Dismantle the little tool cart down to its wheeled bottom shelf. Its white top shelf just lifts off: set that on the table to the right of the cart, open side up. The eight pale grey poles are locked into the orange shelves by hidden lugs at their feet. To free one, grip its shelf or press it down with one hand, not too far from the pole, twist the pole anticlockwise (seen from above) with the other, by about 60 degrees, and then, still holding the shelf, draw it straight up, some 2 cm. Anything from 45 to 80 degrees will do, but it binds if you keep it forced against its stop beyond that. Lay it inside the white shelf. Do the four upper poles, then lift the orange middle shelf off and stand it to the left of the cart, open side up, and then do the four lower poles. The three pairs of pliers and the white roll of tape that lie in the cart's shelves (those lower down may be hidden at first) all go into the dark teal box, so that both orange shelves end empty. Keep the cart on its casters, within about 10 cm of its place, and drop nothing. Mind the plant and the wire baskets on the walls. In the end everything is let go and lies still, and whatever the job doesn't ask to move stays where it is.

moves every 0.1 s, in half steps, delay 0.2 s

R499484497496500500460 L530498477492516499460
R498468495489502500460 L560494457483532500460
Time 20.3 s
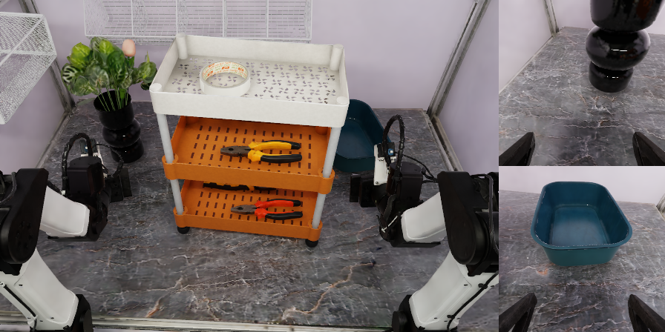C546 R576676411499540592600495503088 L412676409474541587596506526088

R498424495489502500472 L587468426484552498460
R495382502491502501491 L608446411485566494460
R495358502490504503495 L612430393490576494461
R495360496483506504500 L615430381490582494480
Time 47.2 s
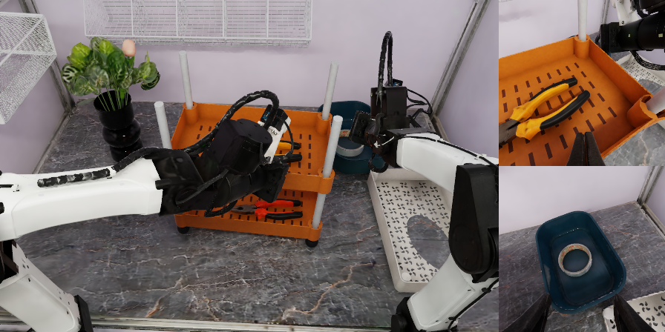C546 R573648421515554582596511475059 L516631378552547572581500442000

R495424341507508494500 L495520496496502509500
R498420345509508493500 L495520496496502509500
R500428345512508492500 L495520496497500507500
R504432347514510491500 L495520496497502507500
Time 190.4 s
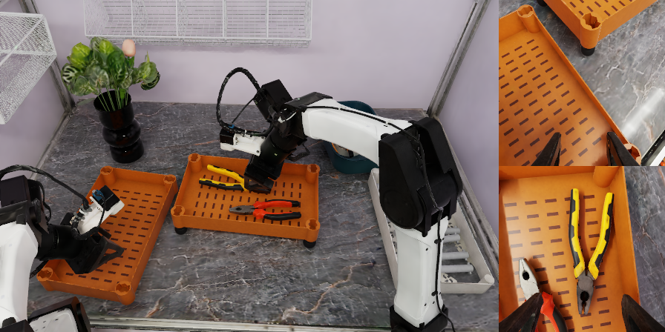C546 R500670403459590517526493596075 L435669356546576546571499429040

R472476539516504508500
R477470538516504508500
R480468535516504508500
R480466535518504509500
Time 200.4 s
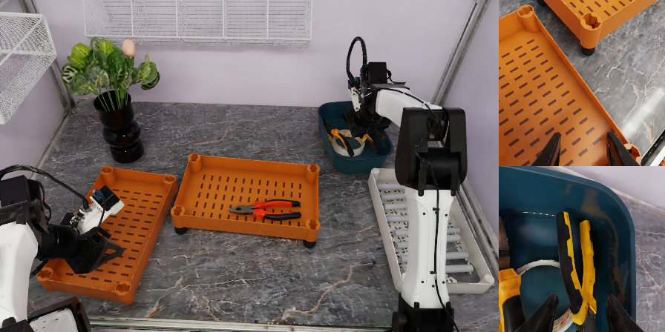C546 R580681458513583554595474516046 L435669356546576546571499429040

R501510492
R502500494
hold
hold
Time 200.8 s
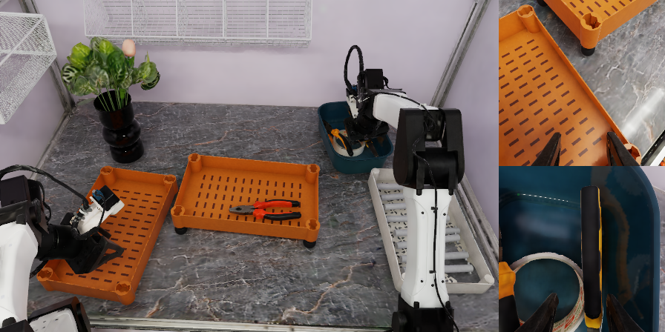C546 R580684457514585551595474517046 L435669356546576546571499429040

hold
R500496500
R502496501
R502496501
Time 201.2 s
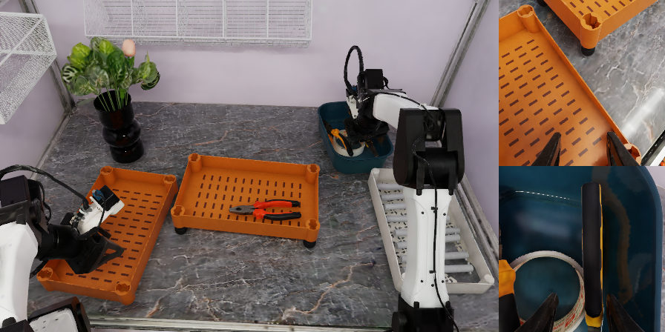C546 R580685457514585551595475517046 L435669356546576546571499429040

R502496501
R499496502
R499496502
R495456496500498500500
R492418493500494500500
R478402481497486501500
R463390473499476502500
R433382440498458506523
R403376413495440507523
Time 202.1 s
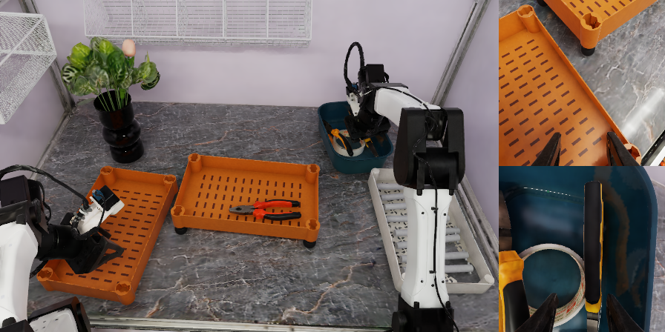C546 R579679454512588547595476521046 L435669356546576546571499429040

R379386391495428509512
R368402380492422510500
R368434376489420511500
R371456375487420510500
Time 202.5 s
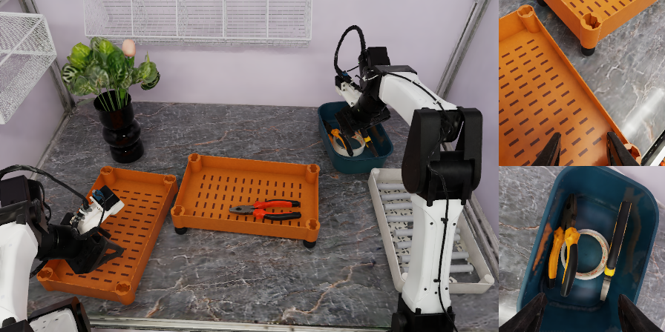C546 R564662440494589546585480549068 L435669356546576546571499429040

R372478371487418510500
R369484372489418511500
R367490378495420513500
R367492384499420514500
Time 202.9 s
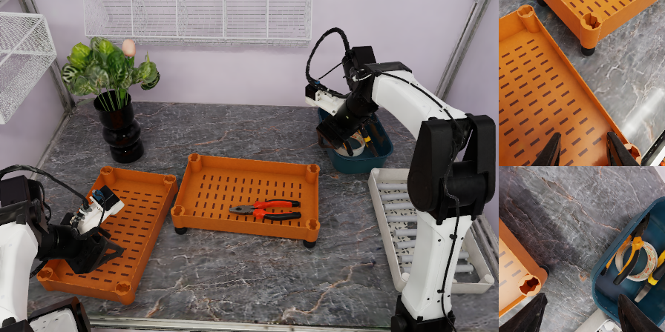C546 R545659422475591533561488579068 L435669356546576546571499429040

R368508387498424516500
R373522391495426518500
R385526399495432518500
R397524411497440518500
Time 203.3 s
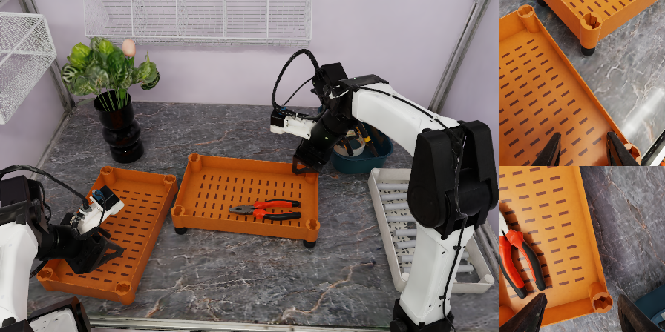C546 R523664402460591512523497597068 L435669356546576546571499429040

R421516428498454516500
R438514439495466513500
R458506458496476509500
R469502469497484507500
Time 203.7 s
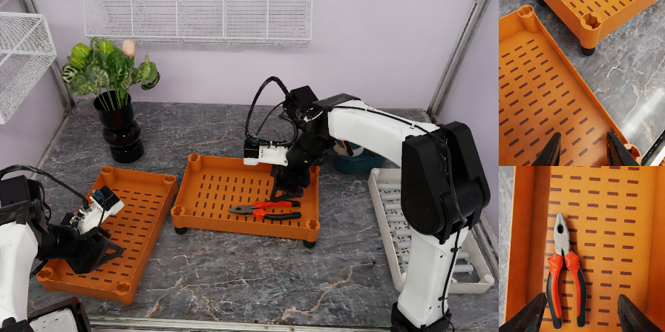C546 R513669391454589501502501600068 L435669356546576546571499429040

R480502479498490506500
R485500483498492506500
R487498489498494506500
R487496489498494506500
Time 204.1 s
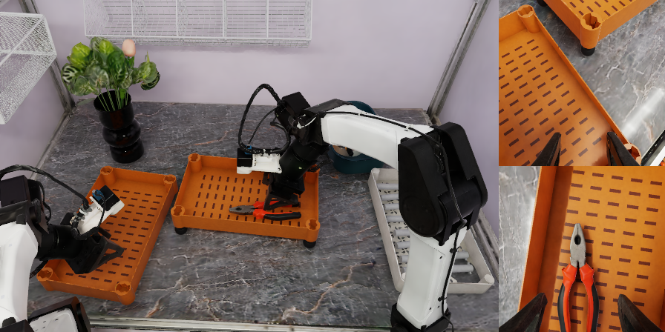C546 R511669388454589498498501600068 L435669356546576546571499429040

R487496489498494506500
R489496489499494504500
R491498490499496504500
R494498493
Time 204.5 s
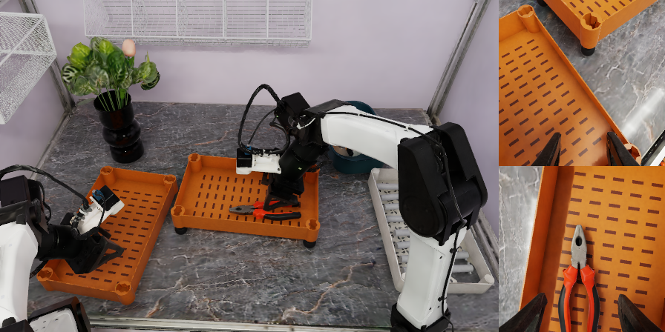C546 R510669388452588497497501600068 L435669356546576546571499429040

R497498497
hold
hold
hold
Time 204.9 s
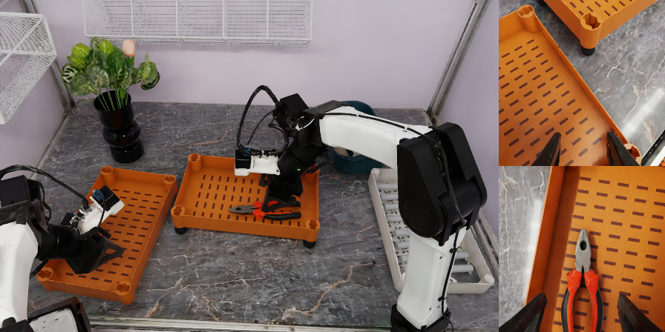C546 R509669387452587496495502600068 L435669356546576546571499429040

R495516507504500501500
R490534513507500505500
R491552512507500503500
R494558510
R495554507502500501500
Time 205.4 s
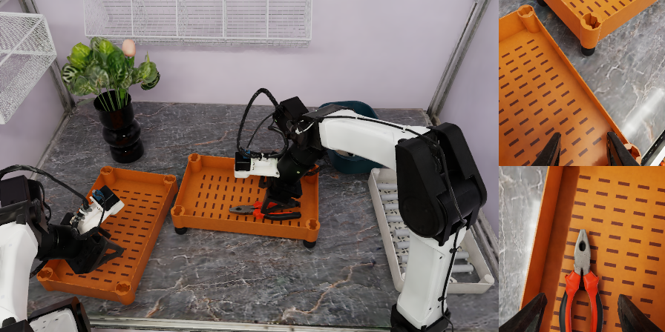C546 R509673387451587497495500600068 L435669356546576546571499429040

R499552504498500499500
R501542503497500497500
R502532501
R501522503
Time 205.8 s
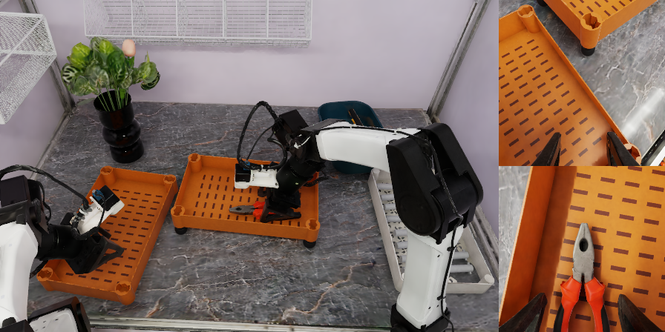C546 R509680387451587497495501600068 L435669356546576546571499429040

R501518503
R501516503496502499460
R502516501497502497460
R503516499497502497460
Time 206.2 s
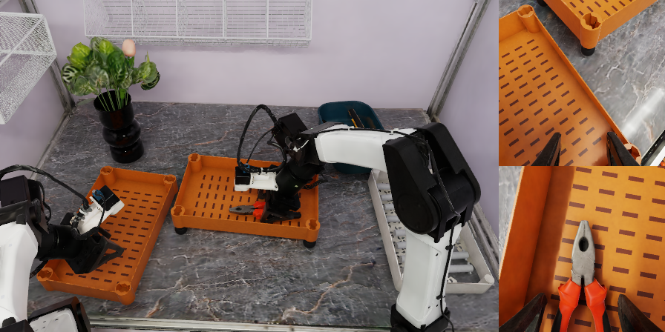C546 R509681387450587497495500600049 L435669356546576546571499429040

R503516499497502497460
R502516501497502497460
R502514501497502497460
R505492498
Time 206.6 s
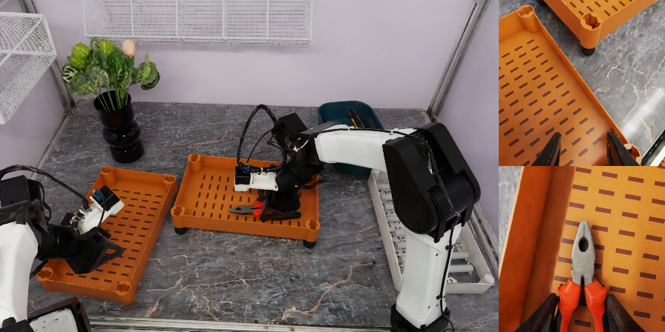C546 R509681387450587497495500600047 L435669356546576546571499429040

R506468496
R507450494
R505430498
R498430506
R493436512505500504490
R494450510507500505490
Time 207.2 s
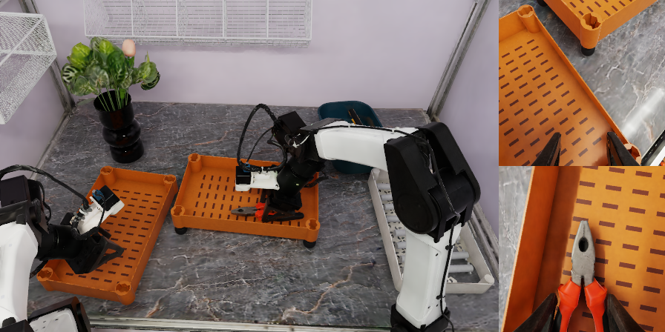C546 R510677386453588494495504600047 L435669356546576546571499429040

R497458507505500504490
R497462507507500505490
R496462509507500505490
R496462511509500505490
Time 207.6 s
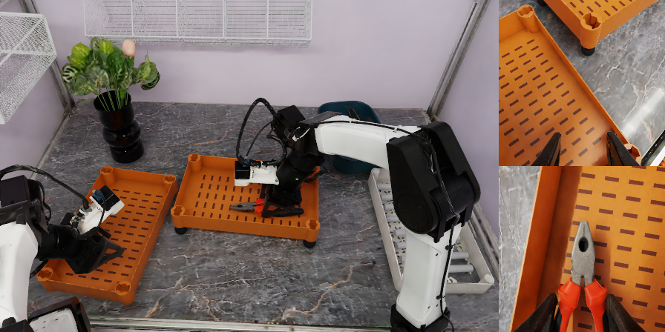C546 R510676386454588493495505600047 L435669356546576546571499429040

R494460510509500505490
R494464510509500505490
R496468509507500505490
R499476504505500504490
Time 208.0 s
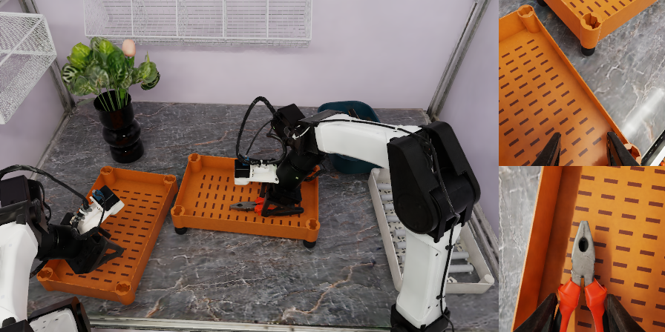C546 R509675387453588494495504600047 L435669356546576546571499429040

R499480502
R500488500
R499494502
hold
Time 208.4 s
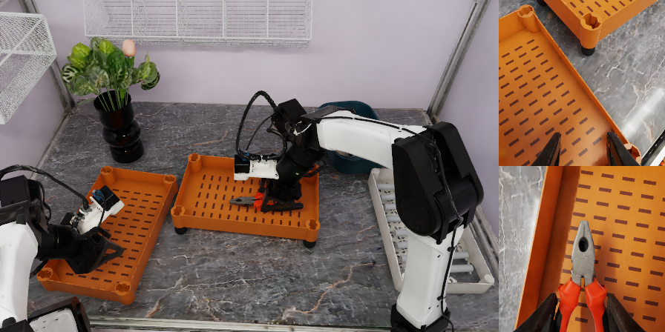C546 R509672387452588496495502600047 L435669356546576546571499429040

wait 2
R516484519498516495490
R531468536495530490490
R552450572495550490490
R571444598496564488490
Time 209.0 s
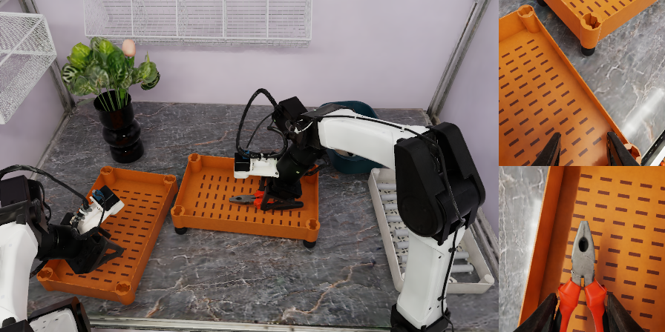C546 R509669388452588497498502600047 L435669356546576546571499429040

R590458621499574491490
R599476631500576494490
R608504630495578496490
R615518630494578498490
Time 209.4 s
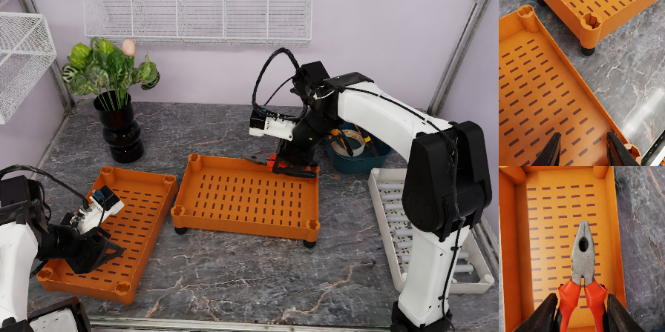C546 R521654407453587518530496595047 L435669356546576546571499429040

R619522625494578500490
R621520624497580501490
R622522627499580502490
R624526628499582502490
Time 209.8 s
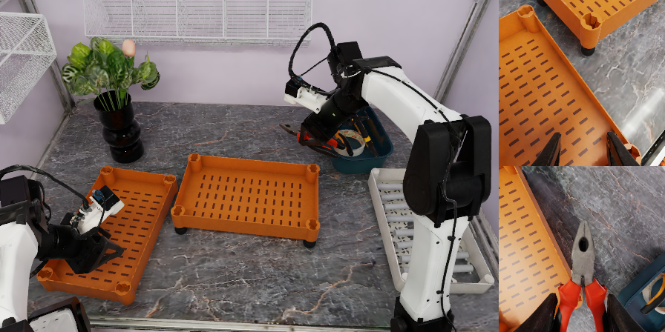C546 R542653427464587534567499574047 L435669356546576546571499429040

R622540629499580502490
R621550626499580502490
R610564615500572500490
R599570609503566499490
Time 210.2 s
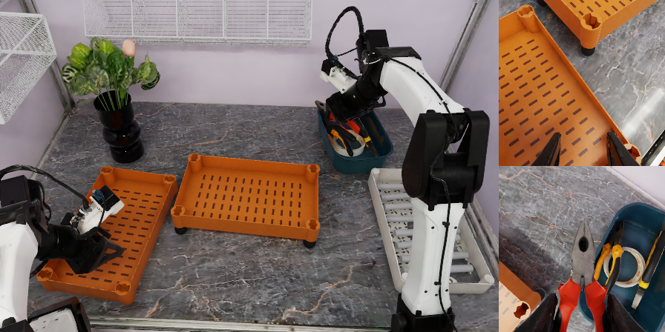C546 R558655443476587544588500548047 L435669356546576546571499429040

R581578596503554497490
R567584588503544497490
R542586568505528498490
R525588551505516498490
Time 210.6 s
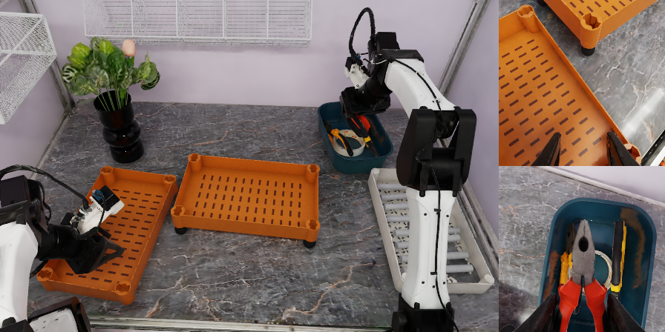C546 R570666456488588547598501522047 L435669356546576546571499429040

R514582531503510497490
R510582519501506496490
R510578513500506496490
R511570511498506495490
